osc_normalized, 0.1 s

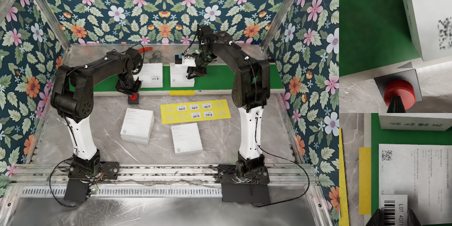R 435 -90 106, 6 43 -90, 100 3 8, 28. L 349 185 56, 6 2 -100, -24 -97 -4, 0. Camera -180 -17 838, 48 2 -88, 3 -100 -1

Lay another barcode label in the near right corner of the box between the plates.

[0.000, 0.001, 0.003, 0.000, 0.000, 0.000, 0.49, 0.000, 0.000, 0.000, 0.000, 0.000, 0.000, 1.00]
